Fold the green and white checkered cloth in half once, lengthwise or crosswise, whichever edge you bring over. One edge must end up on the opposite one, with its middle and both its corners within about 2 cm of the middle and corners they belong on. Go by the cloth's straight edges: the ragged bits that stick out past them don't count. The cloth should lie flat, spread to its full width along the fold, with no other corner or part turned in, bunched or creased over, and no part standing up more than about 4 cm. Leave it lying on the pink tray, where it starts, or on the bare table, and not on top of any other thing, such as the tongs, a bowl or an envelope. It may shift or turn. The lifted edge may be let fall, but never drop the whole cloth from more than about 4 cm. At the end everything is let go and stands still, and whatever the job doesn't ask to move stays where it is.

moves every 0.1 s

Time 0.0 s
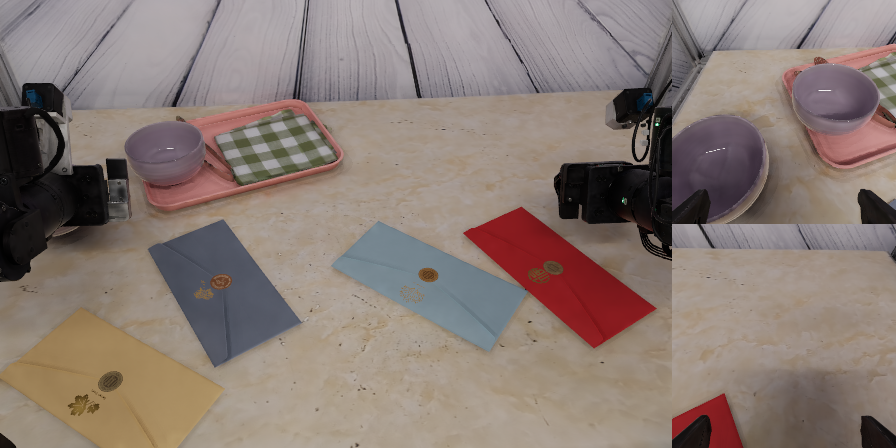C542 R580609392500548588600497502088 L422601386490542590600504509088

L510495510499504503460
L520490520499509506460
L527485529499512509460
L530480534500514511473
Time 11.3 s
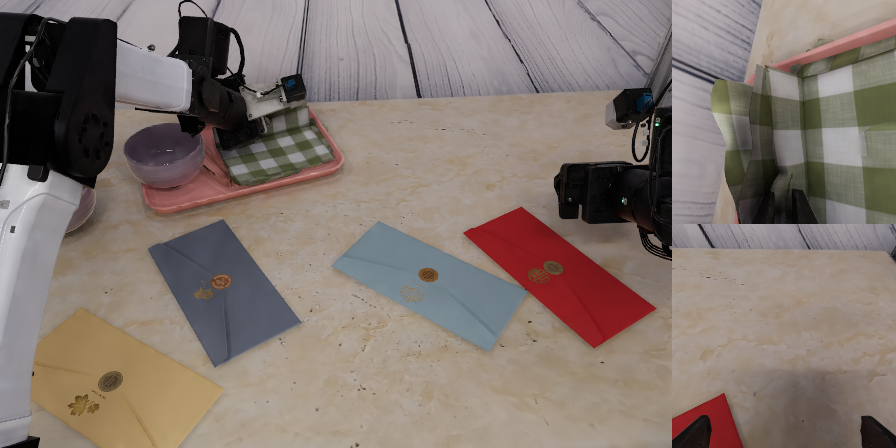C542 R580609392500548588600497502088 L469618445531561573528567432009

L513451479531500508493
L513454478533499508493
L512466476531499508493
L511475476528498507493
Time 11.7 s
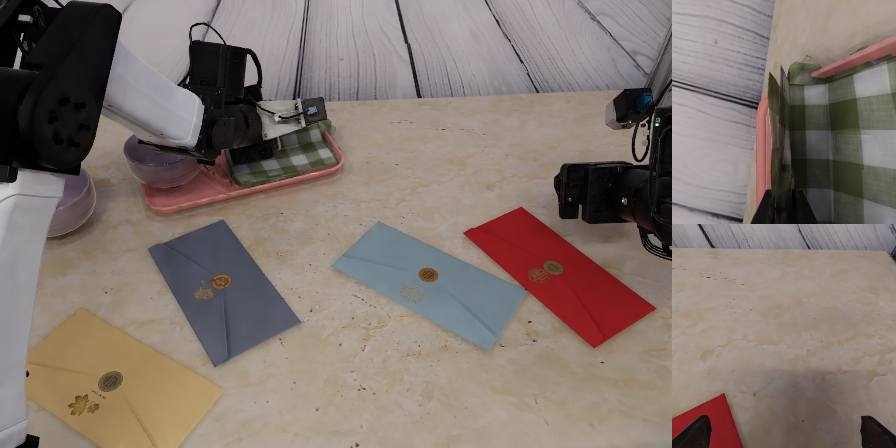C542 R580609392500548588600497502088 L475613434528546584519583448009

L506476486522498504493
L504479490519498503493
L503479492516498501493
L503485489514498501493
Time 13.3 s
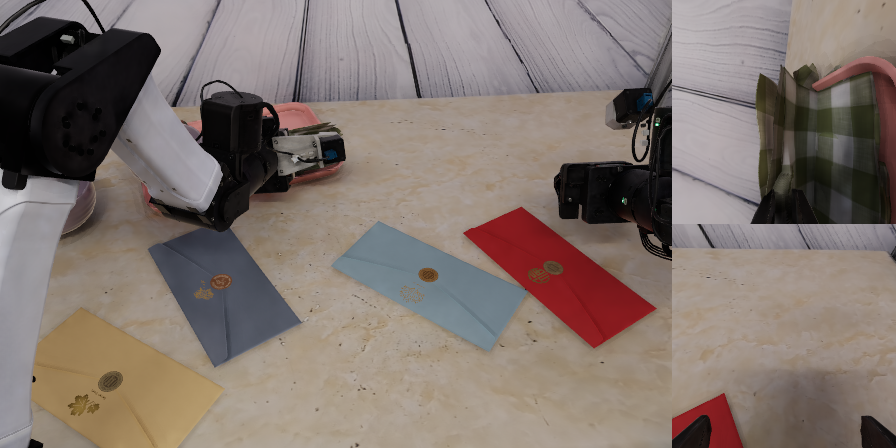C542 R580609392500548588600497502088 L479613425525527593515594468009

L500508496
L500506498
L500505499
L499502500
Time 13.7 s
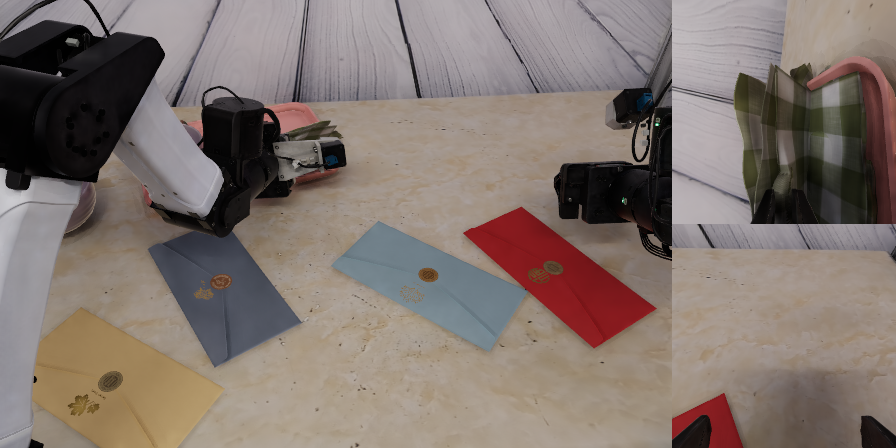C542 R580609392500548588600497502088 L479615425525528593514594468009

hold
hold
L500501498501500501528
L501501496501500501528
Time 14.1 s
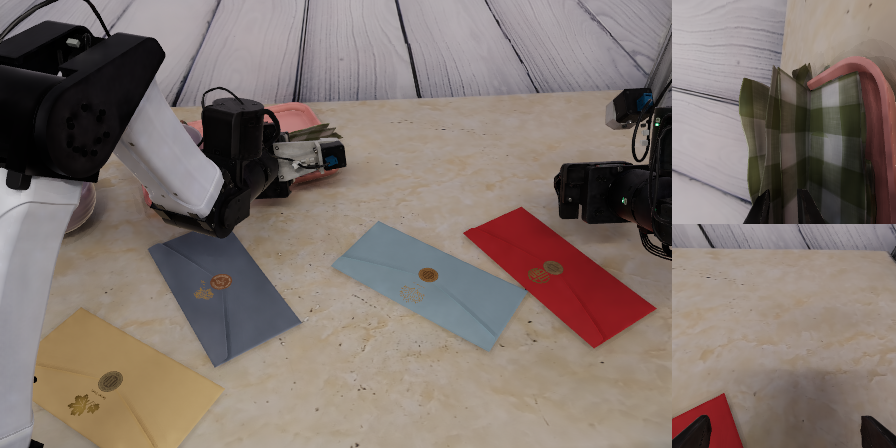C542 R580609392500548588600497502088 L480615424525528593514594468025

L505498486500500500520
L507495478
L507486469498499499500
L506470466498499496500
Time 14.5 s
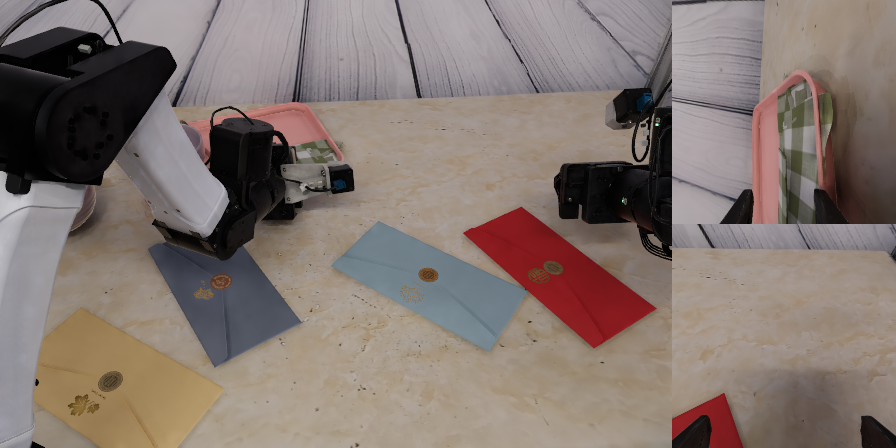C542 R580609392500548588600497502088 L483618415526532591511593464035

L502467477499498495500
L499467477497497495500
L498473472494497495500
L496477465491497496500
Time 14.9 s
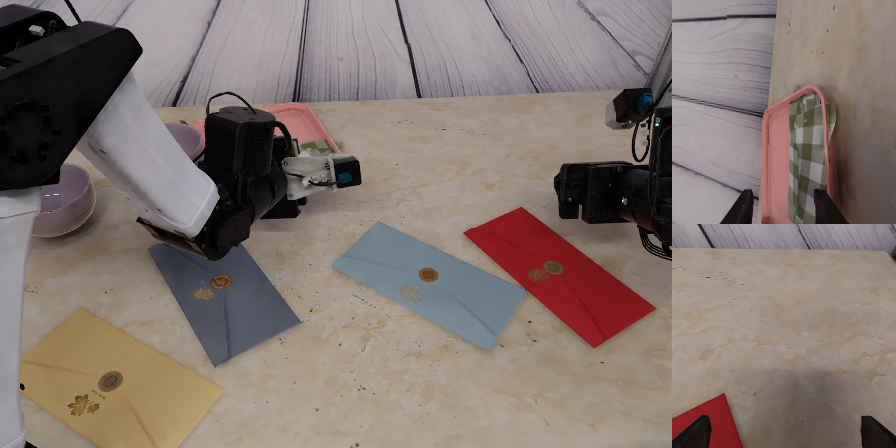C542 R580609392500548588600497502088 L484610406528533590514592463035

L497480475493497496500
L497483479493497496500
L495489481492497497500
L494491479492497498500
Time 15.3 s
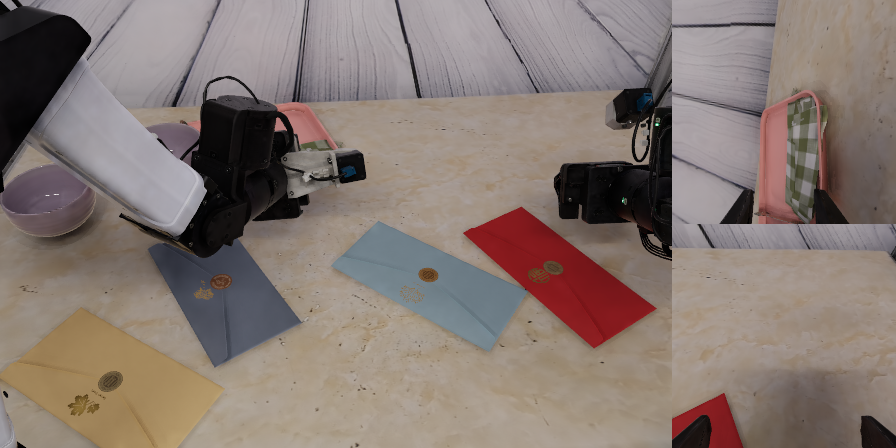C542 R580609392500548588600497502088 L485605399528536589517589458035

L495488482494497498500
L496489484495498498500
L495491487495498498500
L494492489495498498500
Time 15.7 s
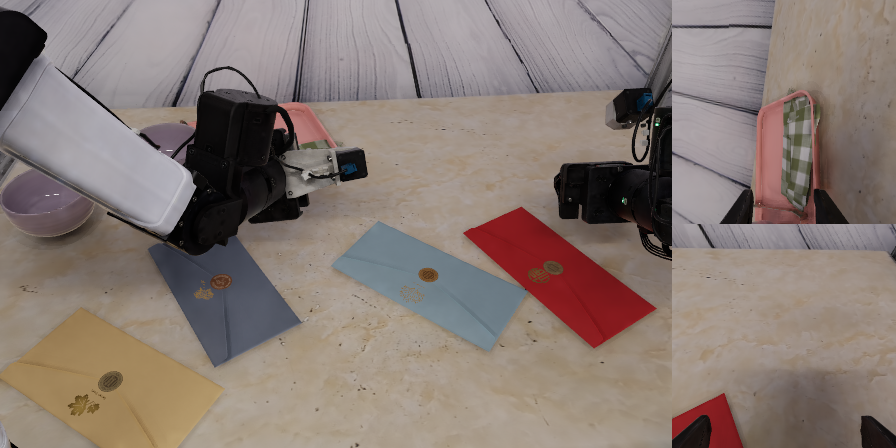C542 R580609392500548588600497502088 L486602395529539587518587455035

L495491489496498498500
L496491489496498498500
L496491489496498498500
L496492492497498498500
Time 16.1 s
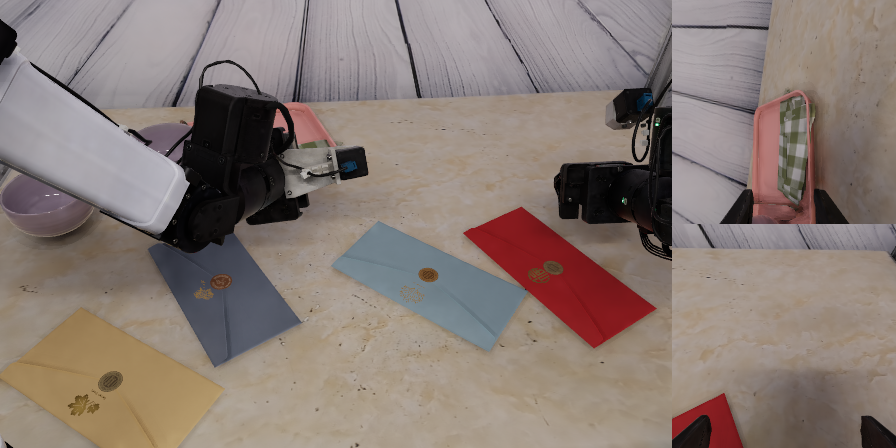C542 R580609392500548588600497502088 L486601393529541586519586453035

L496493494498498499500
L496495496
L496494497
L495493498
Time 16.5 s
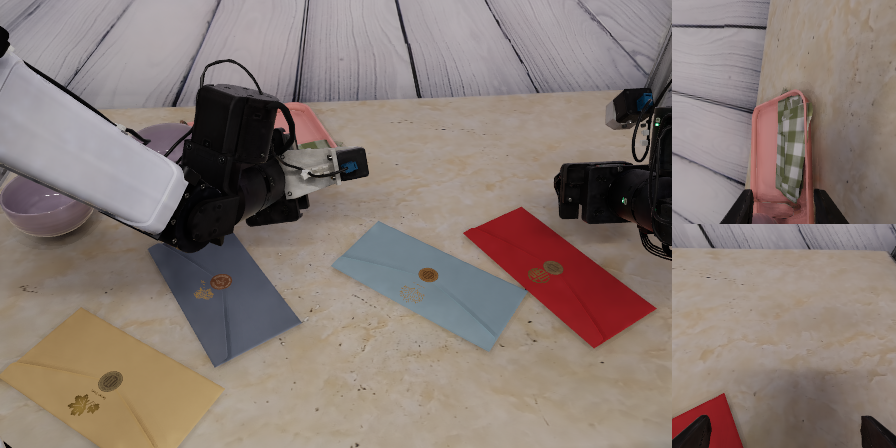C542 R580609392500548588600497502088 L486601392529542586519585452035

L495493498
L496493498
L498496499
hold
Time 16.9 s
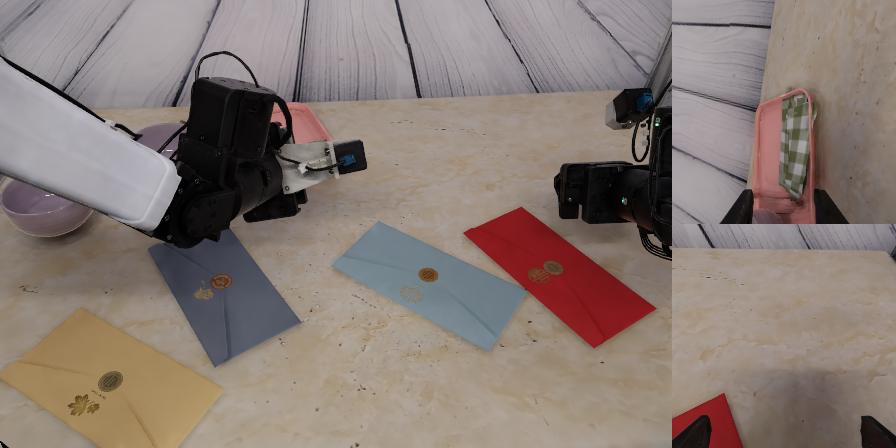C542 R580609392500548588600497502088 L485599391528542586521585452035

L499502500
hold
hold
hold
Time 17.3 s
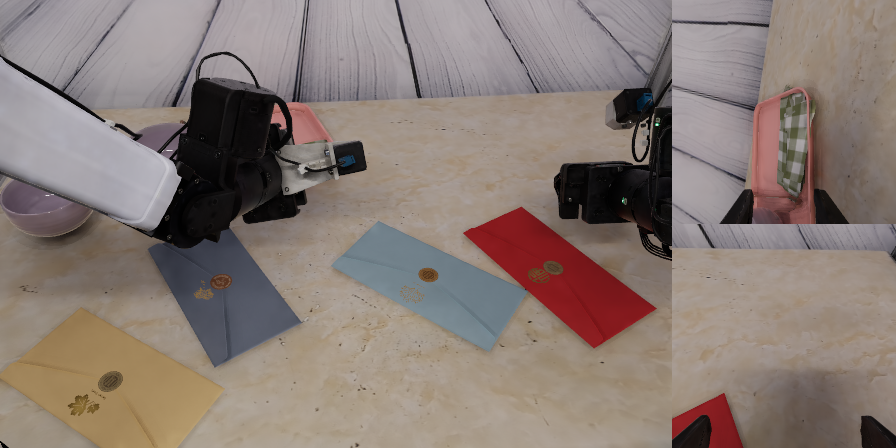C542 R580609392500548588600497502088 L485600391528543586521585451035

hold
hold
hold
hold
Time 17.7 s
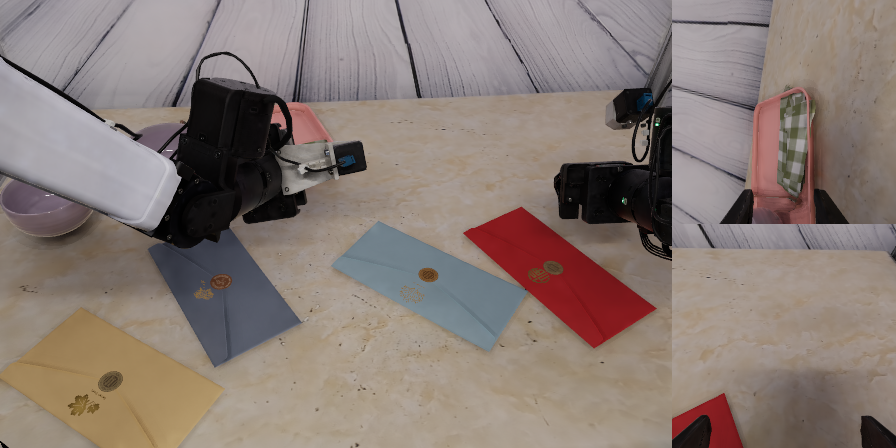C542 R580609392500548588600497502088 L485600391528543586521585451035

hold
hold
hold
hold
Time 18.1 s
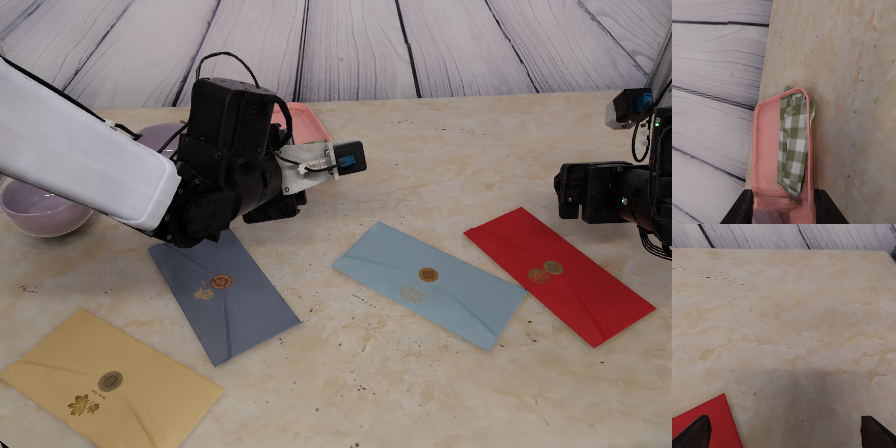C542 R580609392500548588600497502088 L485600391528543586521585451035

hold
hold
hold
hold
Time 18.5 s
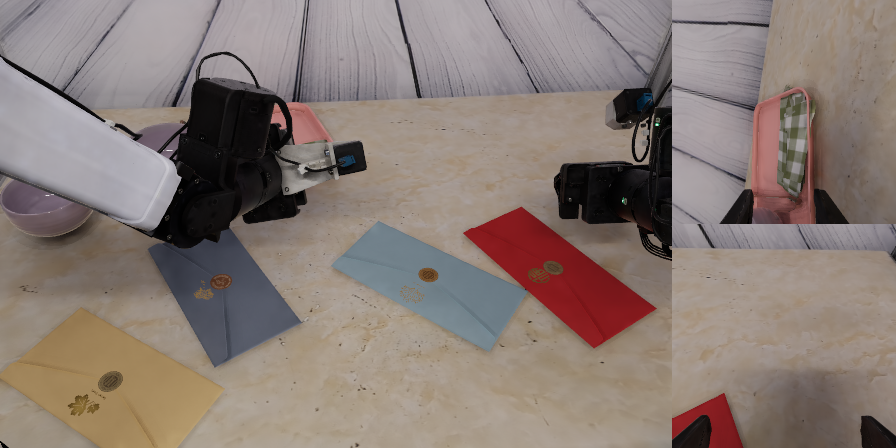C542 R580609392500548588600496502088 L485600391528543586521585451035

done
